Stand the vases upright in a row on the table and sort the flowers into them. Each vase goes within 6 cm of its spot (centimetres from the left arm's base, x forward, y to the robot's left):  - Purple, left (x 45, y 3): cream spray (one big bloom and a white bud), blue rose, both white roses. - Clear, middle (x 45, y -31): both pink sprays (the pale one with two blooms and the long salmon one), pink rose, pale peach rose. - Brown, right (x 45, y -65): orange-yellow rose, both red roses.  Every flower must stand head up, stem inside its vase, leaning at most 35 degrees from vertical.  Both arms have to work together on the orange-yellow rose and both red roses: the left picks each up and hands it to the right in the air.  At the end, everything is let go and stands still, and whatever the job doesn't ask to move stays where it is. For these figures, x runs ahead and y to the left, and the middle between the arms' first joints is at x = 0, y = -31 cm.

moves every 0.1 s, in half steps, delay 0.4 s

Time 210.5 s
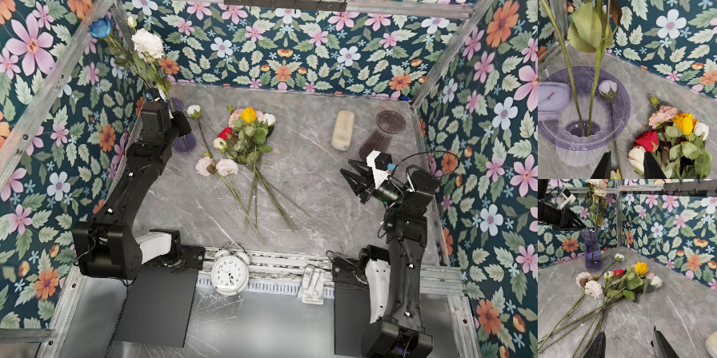C562 R556669349426510566567501575035 L435678395500551586594470518026

L519530436468484502500
L533538429464486503500
L524532442470488504500
L516536441470484506500
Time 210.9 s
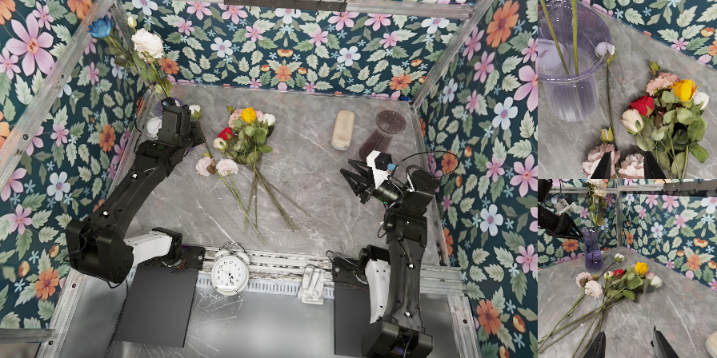C562 R556669349426510566567501575035 L443684387498565576593472526026

L518540439468484506500
L531544432464486507500
L516532445472488506500
L512534443470486506500
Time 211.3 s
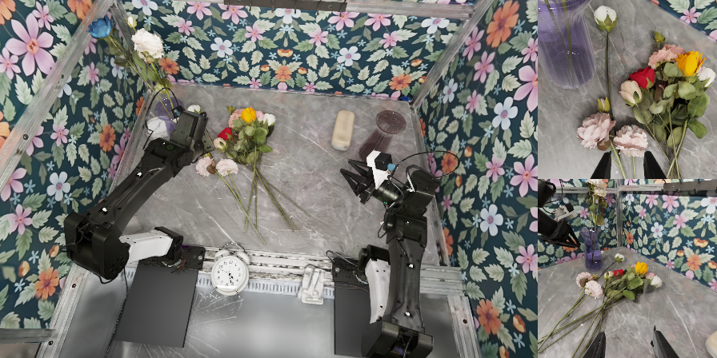C562 R556669349426510566567501575035 L452691378498576565591475532026

L514536441468486506500
L527546434462488507500
L533554429458490505500
L533556427456490503500
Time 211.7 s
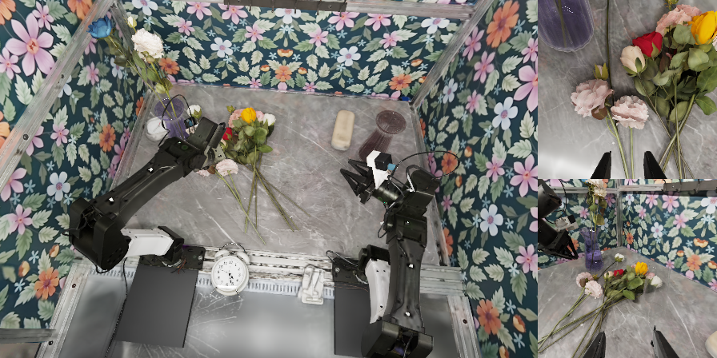C562 R556669349426510566567501575035 L458697372498583555590478537026

L527550434458490503500
L528550438454490503500
L528548442454490503500
L522542446458492503500
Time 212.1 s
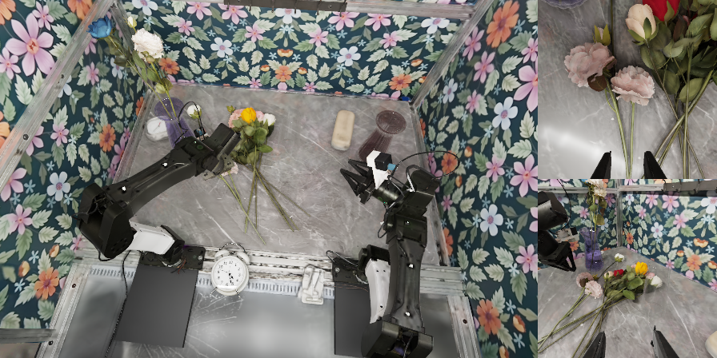C562 R556669349426510566567501575035 L466707365497592538589485543026

L514538449462494505500
L507530455468496504500
L503526462472498506500
L502522466476500508500
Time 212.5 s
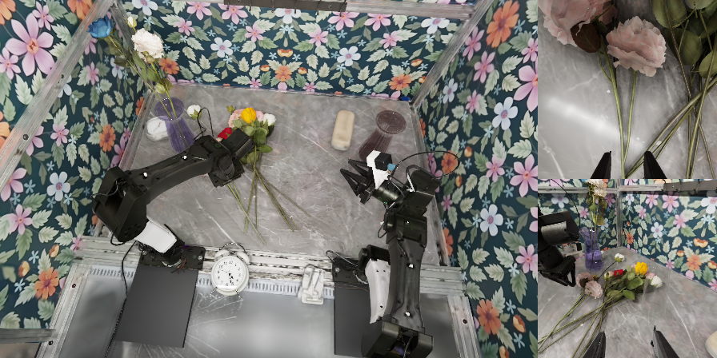C562 R556669349426510566567501575035 L472714361499597523587490549026

L500516470480500507500
L496508472482500507500
L492506474487500509500
L490508477489500509500
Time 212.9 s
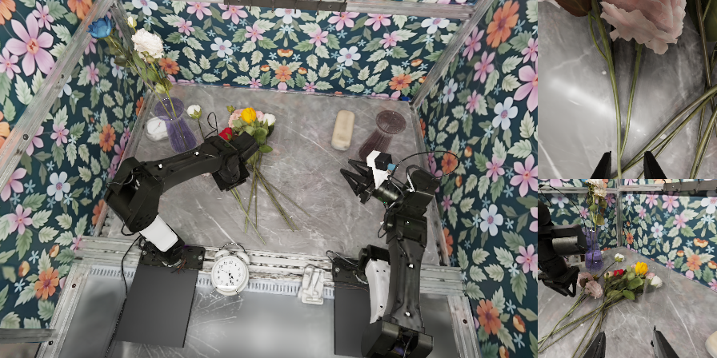C562 R556669349426510566567501575035 L475720358500599512586494551026

L488512477489500511500
L486516475487500511500
L482514471487500513500
L480510469487500513500
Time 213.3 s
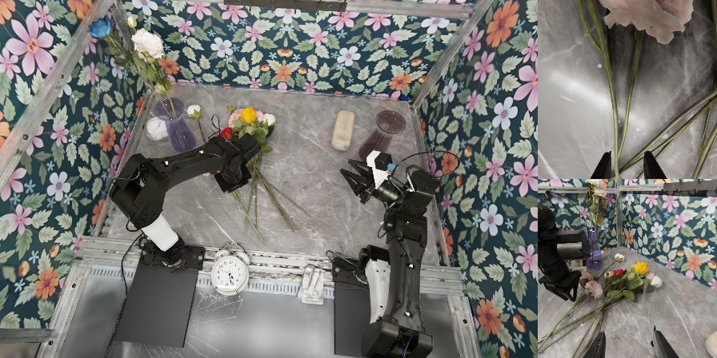C562 R556669349426510566567501575035 L477722358502600509585494552026

L478506470487500513500
L476506468487500515500
L476506468487500515500
L474506468487500515500
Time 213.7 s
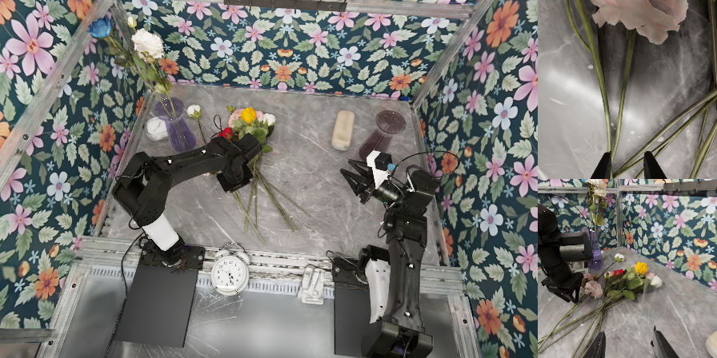C562 R556669349426510566567501575035 L478724358503600509585493552026

L474504470487502515500
L476504474489502513500
L480502479493500511500
L485500487495500508500
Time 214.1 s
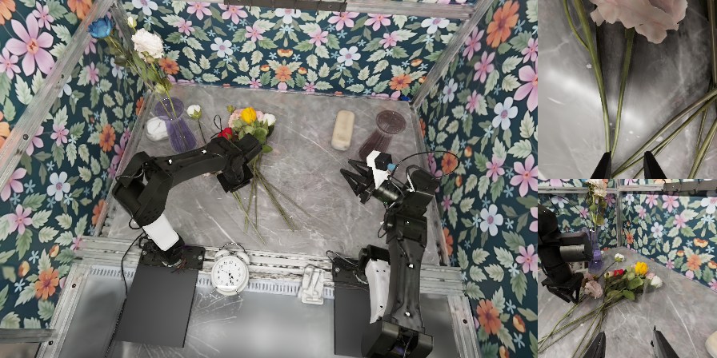C562 R556669349426510566567501575035 L478724358502600508585494552026

L489500493
L492500499
L496498502
L500498504
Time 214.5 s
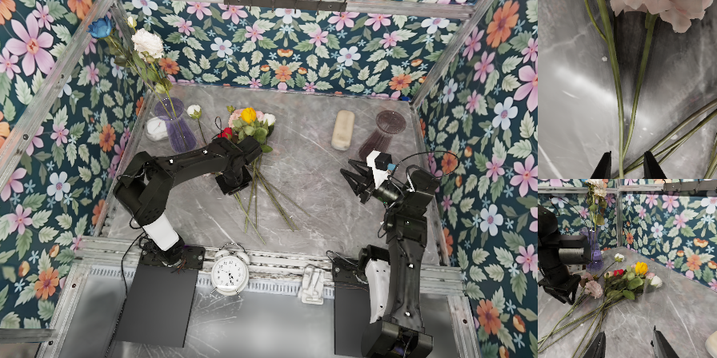C562 R556669349426510566567501575035 L476724354498600503586500552026

L500498504
L502498504
L502498504
L502498504
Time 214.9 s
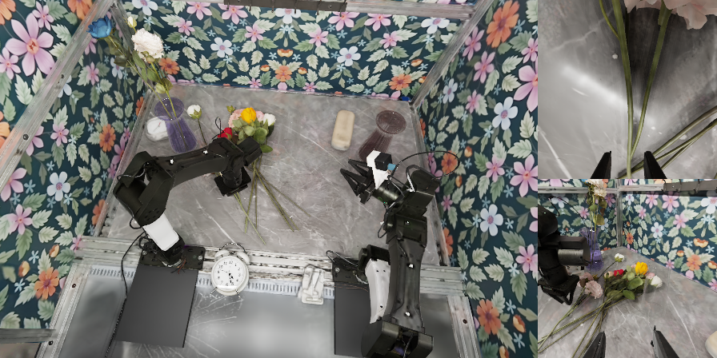C562 R556669349426510566567501575035 L475724354496600502586502552026

L502498504
L502498504
L502498504
L502498504
L502498504
L502498504
L502500502
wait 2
L504502502
L506504502
L510508505
L515510507502500498500
L517522507
L516532505
L512544503
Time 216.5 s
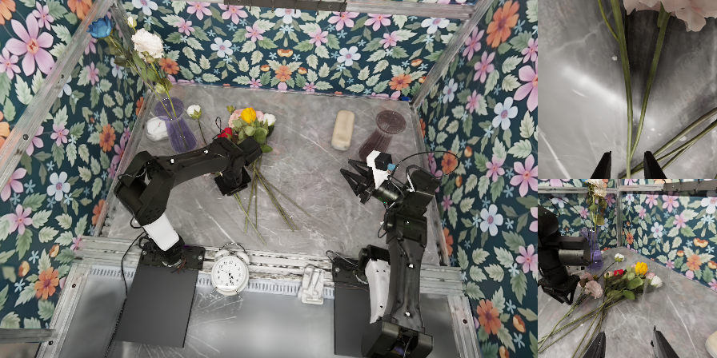C562 R556669349426510566567501575035 L475725354496600502586503552026

L506554500
L500548494
L500538494
L502522496
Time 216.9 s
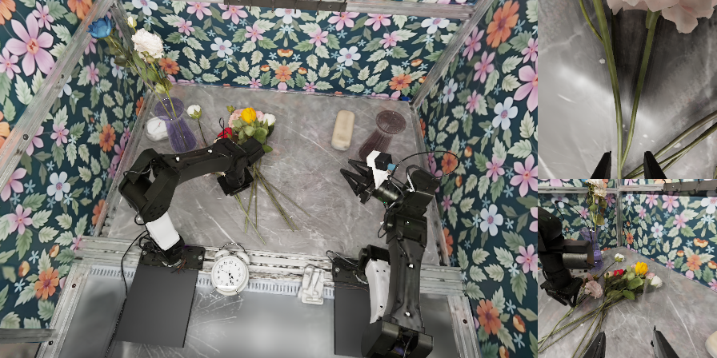C562 R556669349426510566567501575035 L477728356497600503586501552026

L500514494
L499512492
L497512490
L495512490498502500474
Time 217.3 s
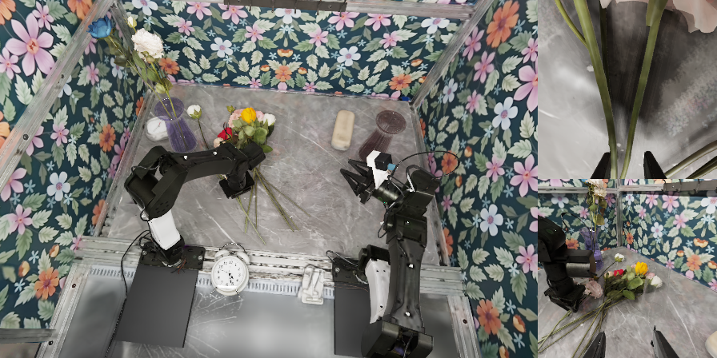C562 R556669349426510566567501575035 L477733356497600504585501552026

L495512488498502500474
L495508490498502500485
L495508490498502500485
L495508490498502500485
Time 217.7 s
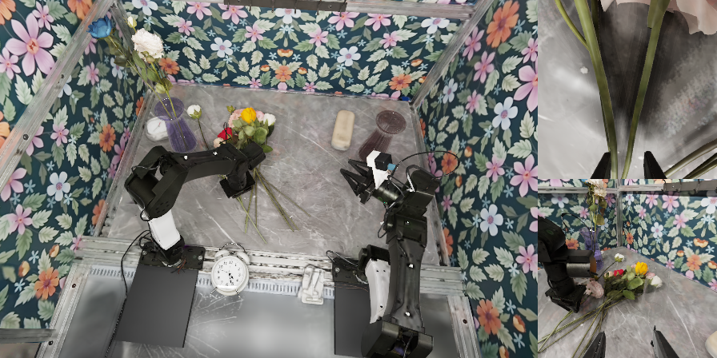C562 R556669349426510566567501575035 L478734356497600504585500552015

L495496490
L495484490
L495448490500502502490
L495414490502502504490
L498368494515502509490
L496340500525500512490
L488334497532498520490
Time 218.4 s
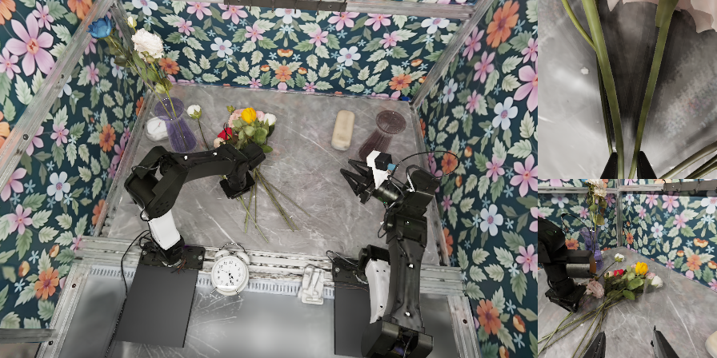C562 R556669349426510566567501575035 L477734356497600504586501552015

L473338494532496526490
L465374492526494526490
L461402493520494523490
L461440493513494517490
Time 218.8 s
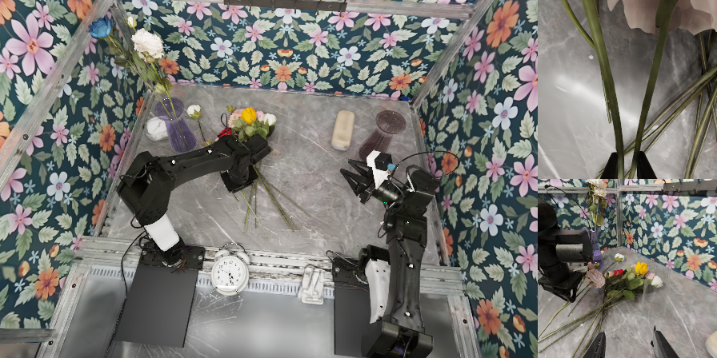C562 R556669349426510566567501575035 L481713357495599514587497549015

L468460494509496511490
L478472498506498506490
L484472499506498502490
L488474501506498500490
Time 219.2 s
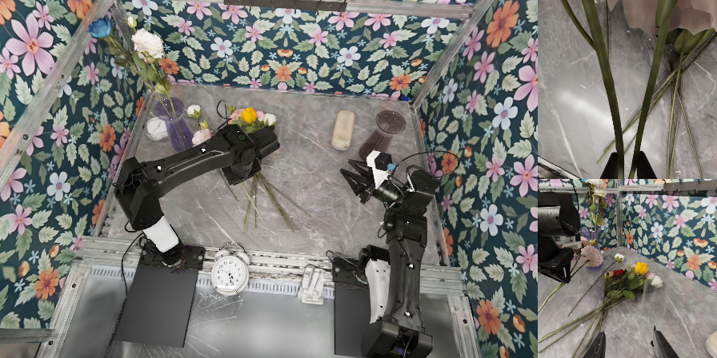C562 R556669349426510566567501575035 L479698356485596525586501550015

L490474501506498500490
L492476501
L494484500
L498494500
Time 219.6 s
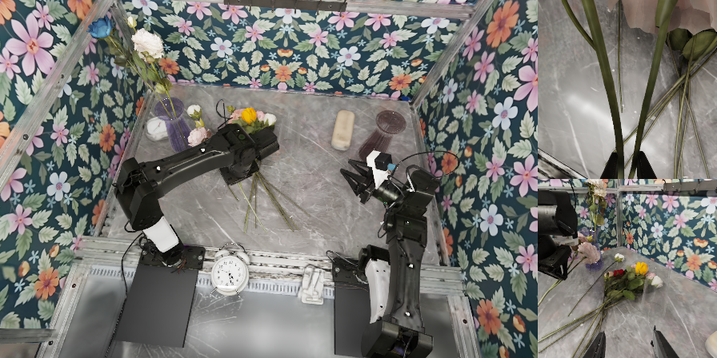C562 R556669349426510566567501575035 L478698356482595525586503551015

hold
hold
hold
hold
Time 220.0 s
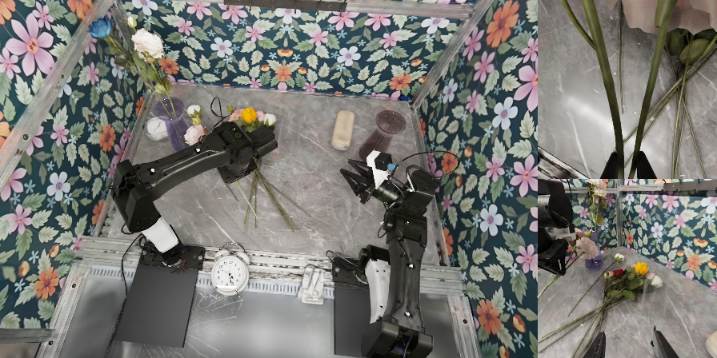C562 R556669349426510566567501575035 L477695356483595527586501552015

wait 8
L504494506504504500490
L509486511508508499490
L520462525520518499490
L527444536528526498490
L533428546536532499490
L532420552540536499490
L532414554544538499490
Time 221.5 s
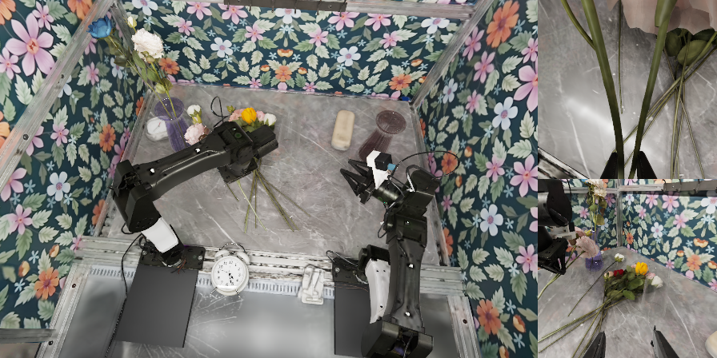C562 R556669349426510566567501575035 L478693357484594530587499550015

L532408556546538499490
L536400556550540498490
L538394557552540496490
L540394557552540496490
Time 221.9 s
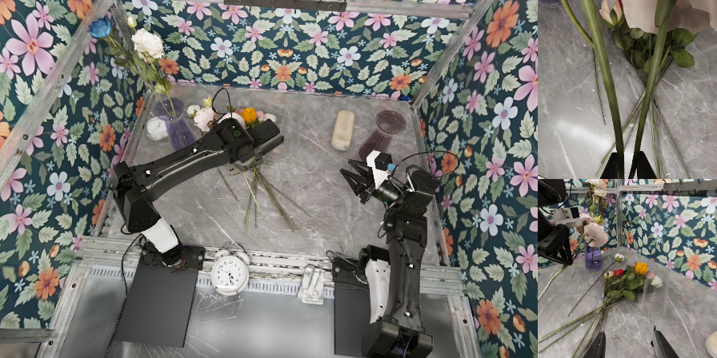C562 R556669349426510566567501575035 L484684363490588546593493535015

L540390559552540494490
L545384561554540492490
L545380561554540492490
L543378561555540490490
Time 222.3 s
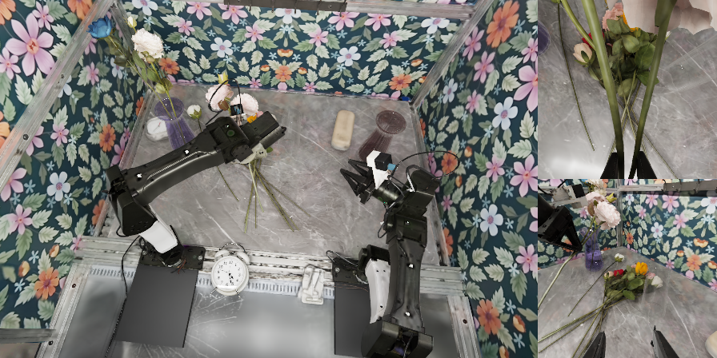C562 R556669349426510566567501575035 L489674370500578563598488514015

L541376563555538490490
L542376559555540490490
L548380555553542490490
L550380553553544488490
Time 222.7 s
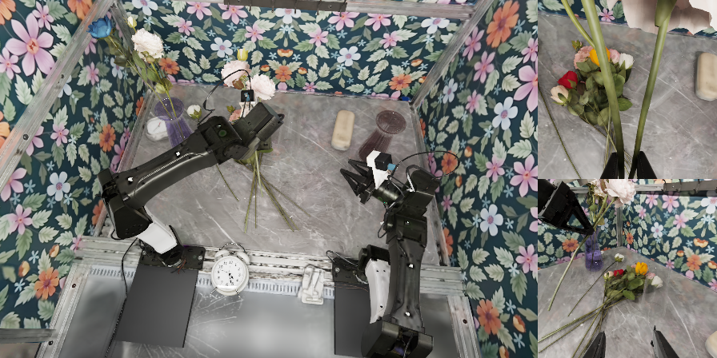C562 R556669349426510566567501575035 L496663377515564575599487491015

L550378549555546488490
L551374546555548486490
L555372544557548488490
L559370544557548488490
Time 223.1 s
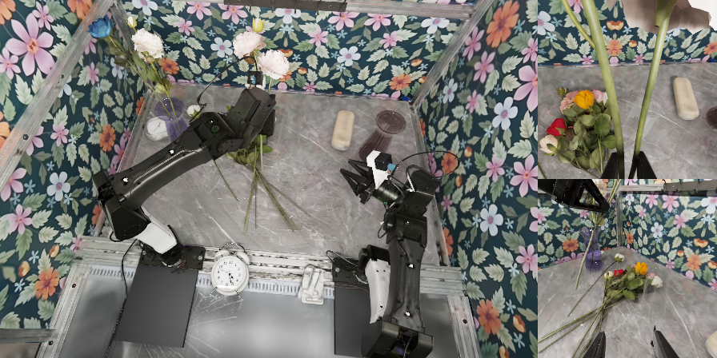C562 R556669349426510566567501575035 L501649387530546583595491470015

L561366546559548486490
L564376550555544486490
L562390548551540484490
L550408530541532485490
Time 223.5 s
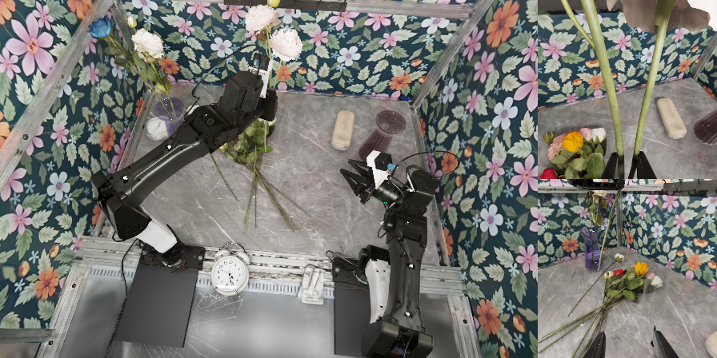C562 R556669349426510566567501575035 L506640393545533583589496454015

L544430523533524488490
L535438519529516486490
L530438524527512486490
L524444522525510486490
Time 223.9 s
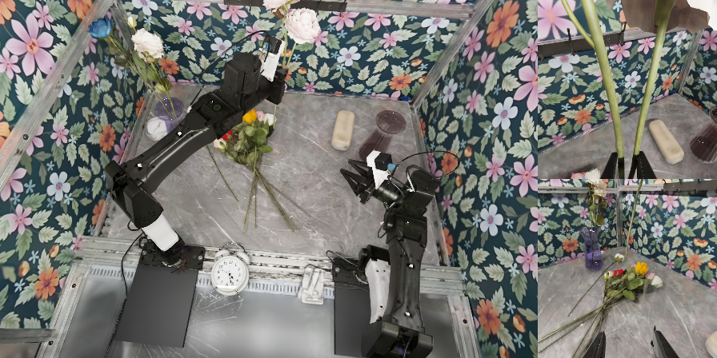C562 R556669349426510566567501575035 L515634403558521579581502441015

L519444519523508486490
L513440515523508484490
L511436513523508484490
L509436511523508484490
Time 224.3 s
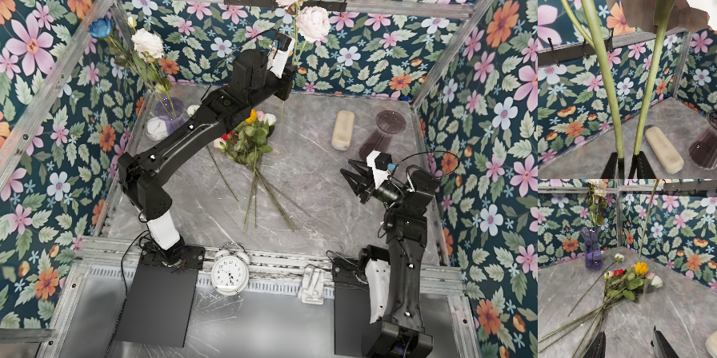C562 R556669349426510566567501575035 L520635406561519577578503438015

L509436513523506484490
L509440513523506486490
L507440512521506486490
L503438508521506486490
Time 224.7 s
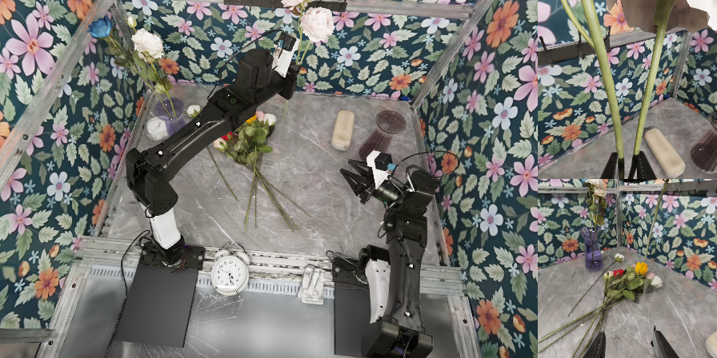C562 R556669349426510566567501575035 L522637409561519577578503437015

L500436504521506486490
L498434502521506486490
L498436502521506486490
L498436502521506486490
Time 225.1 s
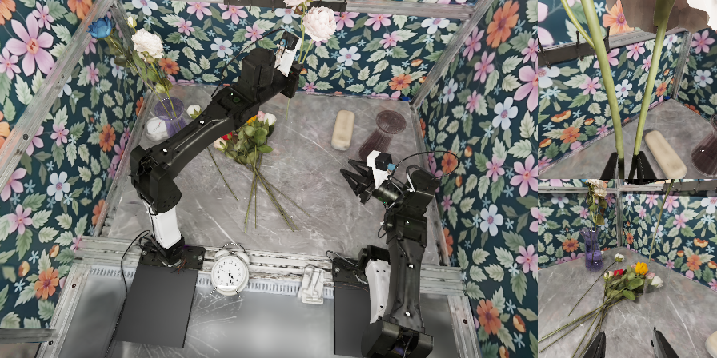C562 R556669349426510566567501575035 L524637410561519577578503437015

L500442502519506487490
L500452498517504489490
L502464496511504491490
L502478496508502493490
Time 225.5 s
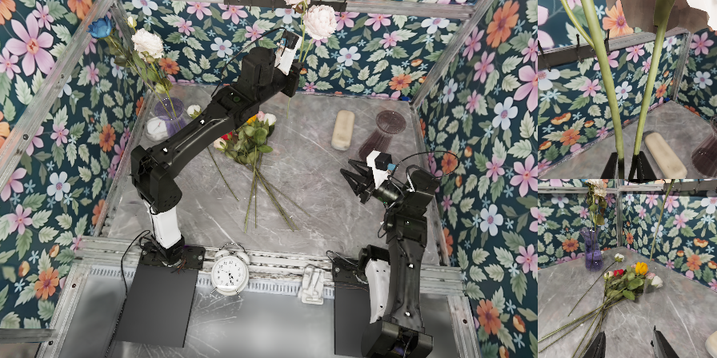C562 R556669349426510566567501575035 L523635411562516577577504437015

L500488498
L498494498
hold
L496502498
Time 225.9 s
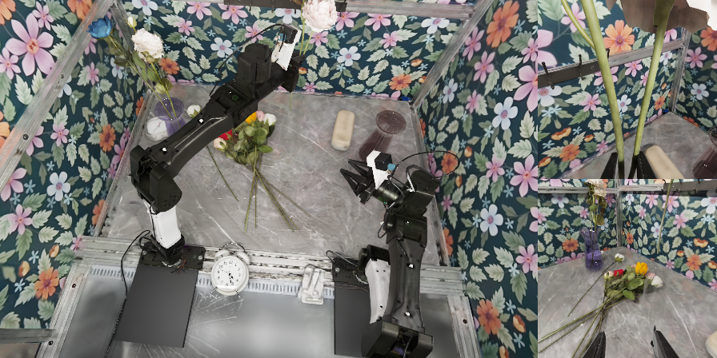C562 R556669349426510566567501575035 L524630411564509576576505435015

L498504498
L498504498
L498504498
L498504498
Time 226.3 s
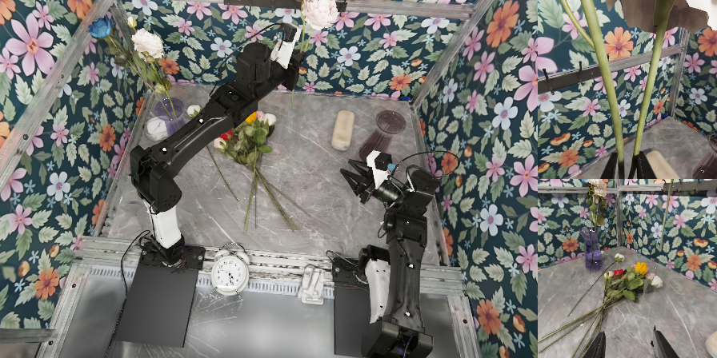C562 R556669349426510566567501575035 L524629411565507576576505435015

L498504498
L498504498
L498504498
L498504498
hold
hold
L498498498
L498496498
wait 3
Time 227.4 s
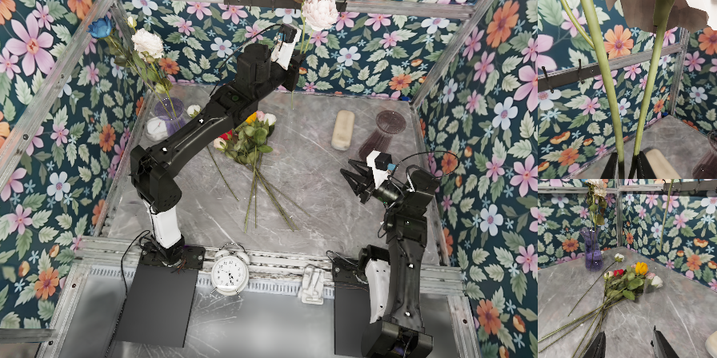C562 R556669349426510566567501575035 L524630411564507576576505435015

hold
hold
hold
hold
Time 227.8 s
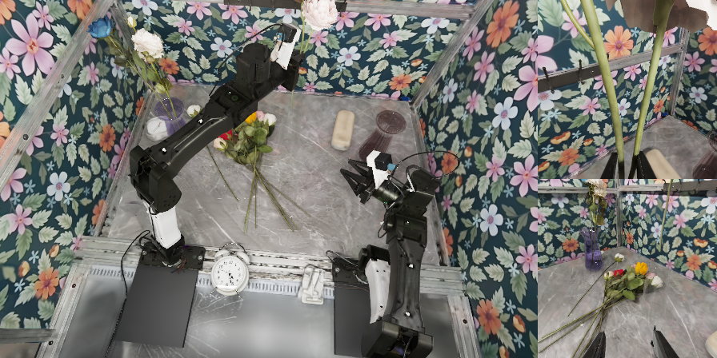C562 R556669349426510566567501575035 L524629411564507576576505435015

hold
L500506500
L500516500
L500546500498500502490
L502568500
L506582504500500500490
L511580507502500498490
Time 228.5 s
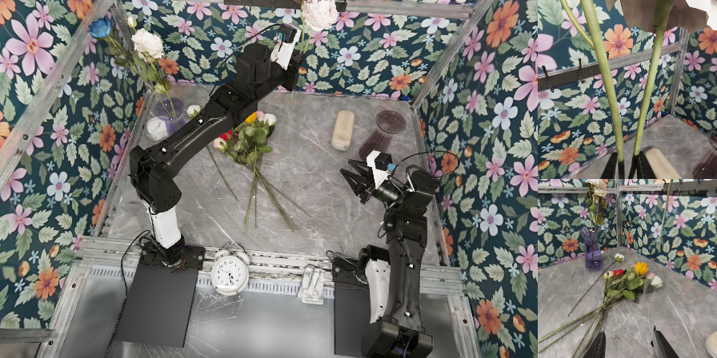C562 R556669349426510566567501575035 L524631411564509576576505435015

L513558507
L517550511504500496490
L519558515502500498490
L521572519
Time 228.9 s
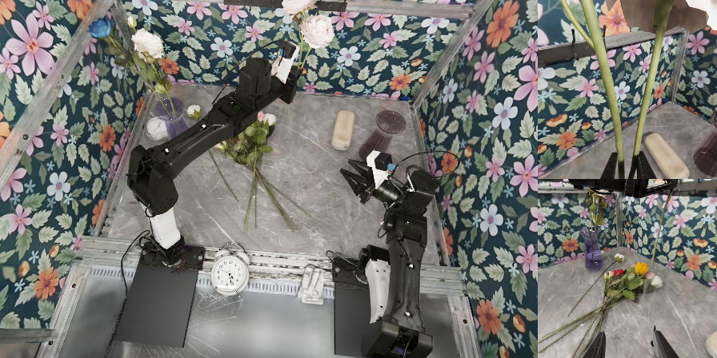C562 R556669349426510566567501575035 L524648411564515575576505435015

L524600520494500502490
L524620522492500507490
L522618521490500507490
L519610517492500505490
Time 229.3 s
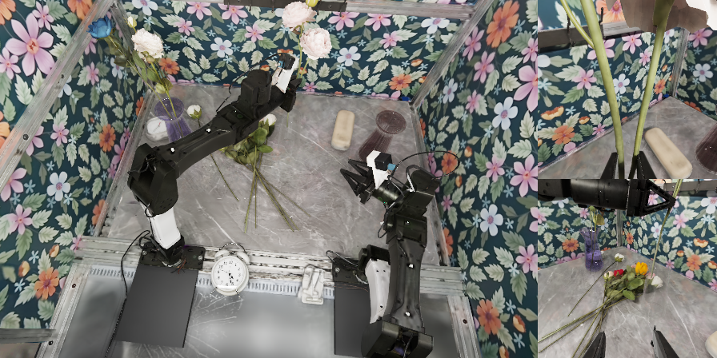C562 R556669349426510566567501575035 L524651411564513576576505435015

L515594515
L513584511498500502490
L513572511
L511564509
